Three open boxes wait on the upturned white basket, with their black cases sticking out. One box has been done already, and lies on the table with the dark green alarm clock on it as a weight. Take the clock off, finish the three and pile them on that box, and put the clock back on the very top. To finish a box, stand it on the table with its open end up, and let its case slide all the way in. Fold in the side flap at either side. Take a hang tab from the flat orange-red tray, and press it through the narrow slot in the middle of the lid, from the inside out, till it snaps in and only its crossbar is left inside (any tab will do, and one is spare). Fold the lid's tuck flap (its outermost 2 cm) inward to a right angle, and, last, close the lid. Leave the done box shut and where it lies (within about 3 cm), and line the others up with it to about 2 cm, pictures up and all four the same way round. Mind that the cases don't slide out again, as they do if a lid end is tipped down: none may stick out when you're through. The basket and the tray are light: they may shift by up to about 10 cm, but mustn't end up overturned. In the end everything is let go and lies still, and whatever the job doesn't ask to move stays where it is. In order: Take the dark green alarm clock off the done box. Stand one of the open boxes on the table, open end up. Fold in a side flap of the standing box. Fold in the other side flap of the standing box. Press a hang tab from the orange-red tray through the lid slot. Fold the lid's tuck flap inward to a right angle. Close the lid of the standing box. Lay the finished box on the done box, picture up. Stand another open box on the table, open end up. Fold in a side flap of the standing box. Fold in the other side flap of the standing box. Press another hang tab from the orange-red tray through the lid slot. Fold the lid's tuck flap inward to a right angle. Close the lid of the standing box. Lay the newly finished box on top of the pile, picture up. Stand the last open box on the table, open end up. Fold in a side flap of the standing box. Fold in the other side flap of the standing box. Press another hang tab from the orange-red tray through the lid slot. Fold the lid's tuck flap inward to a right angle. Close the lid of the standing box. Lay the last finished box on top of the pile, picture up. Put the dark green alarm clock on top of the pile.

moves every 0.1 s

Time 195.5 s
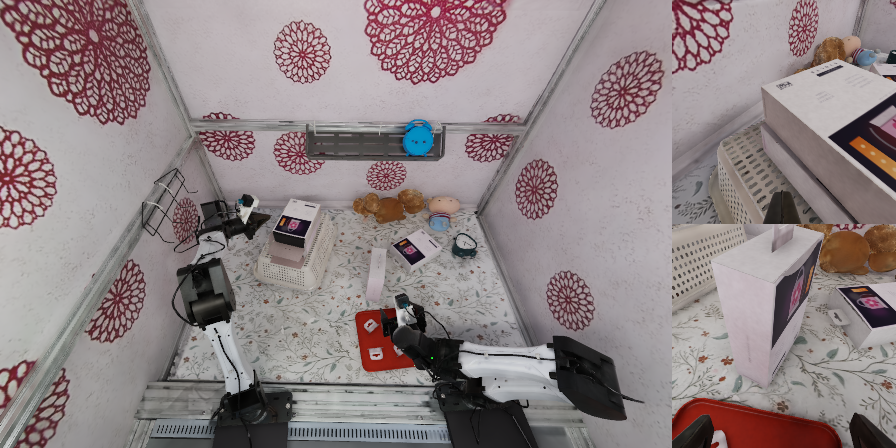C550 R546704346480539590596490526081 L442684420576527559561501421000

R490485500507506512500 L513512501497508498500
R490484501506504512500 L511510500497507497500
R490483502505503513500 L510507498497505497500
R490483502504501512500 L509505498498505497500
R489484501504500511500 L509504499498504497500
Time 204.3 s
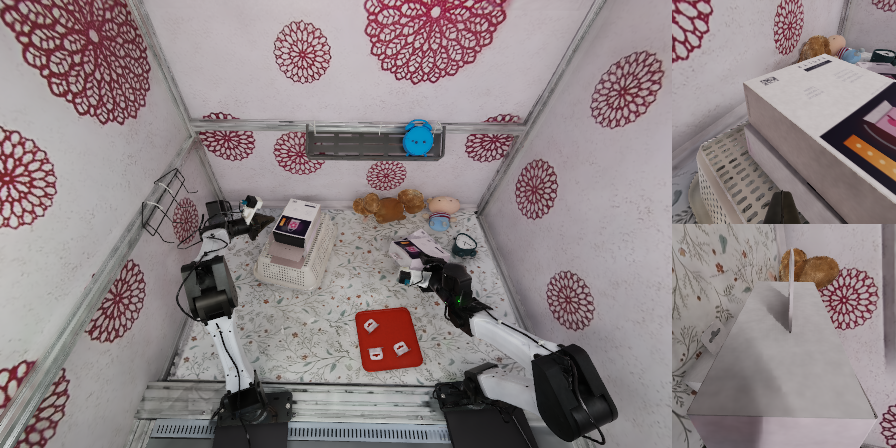C550 R570693381473538589512410542050 L445686420580527553555498417000

R511447528528487495500
R512444530530488495500
R512439531531488494500
R509435530532489494500
R501430526532491496500
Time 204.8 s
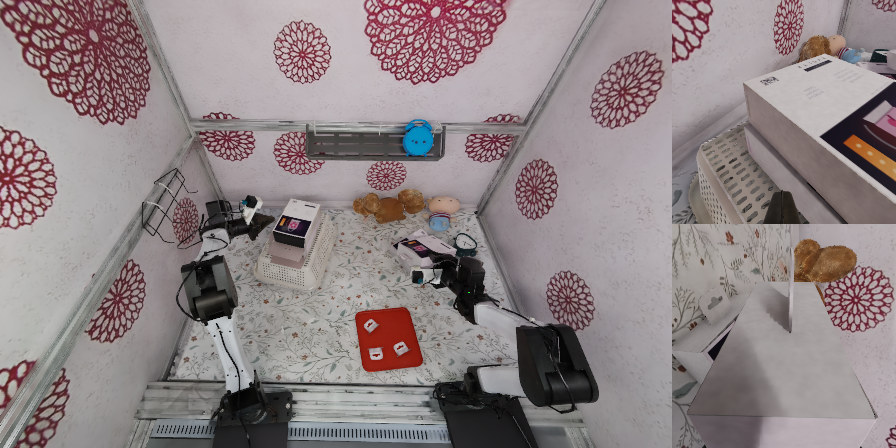C550 R579698387467539586503410542050 L445686420580527553555498417000

R494428521531493497500
R496431520530494497500
R498434520528495497500
R503437522528496496500
R505438523528497496500
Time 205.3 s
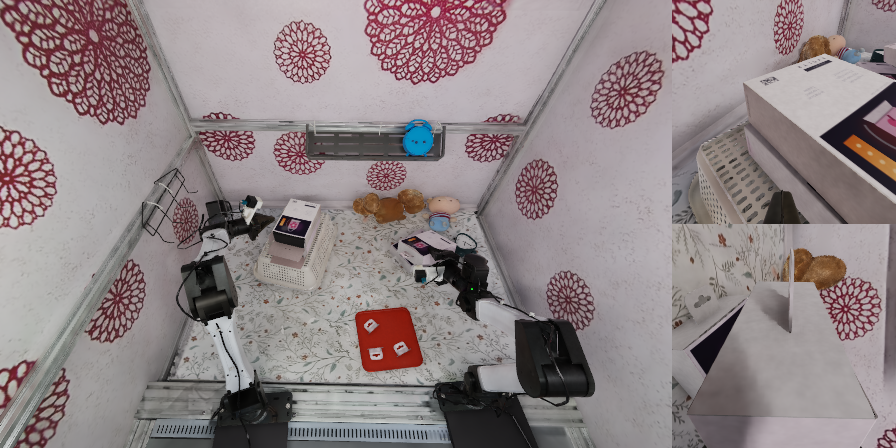C550 R580696389462536585500408539050 L445686420580527553555498417000

R505439523528497496500
R504439522528497496500
R504438522528496495500
R504438522528496495500
R504438522527497495500
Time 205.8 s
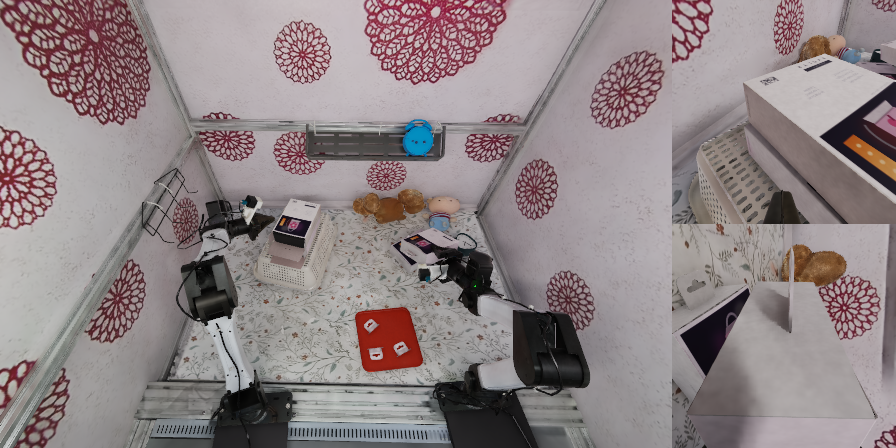C550 R583697391461535585498407537050 L445686420580527553555498417000

R502439520527497495500
R499440518526498496500
R498441516526498496500
R498441516525499496500
R499441516525499496500
